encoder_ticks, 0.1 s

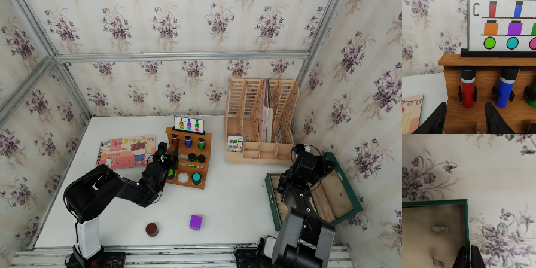R joints -27 75 31 34 45 -83, 268 -565 218, 32 -94 -11, 1 -12 99, 4. L joints -41 114 42 71 -28 -1, 415 49 146, 97 -22 0, -22 -97 0, 46. Camera -127 -76 873, 65 -1 -76, -2 -100 0
1745,2896,2405,2433,2557,1108,4,1583,3344,2528,2857,1732,2042,46

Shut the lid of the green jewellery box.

1821,2926,2317,2714,2641,964,0,1583,3344,2528,2857,1732,2042,46
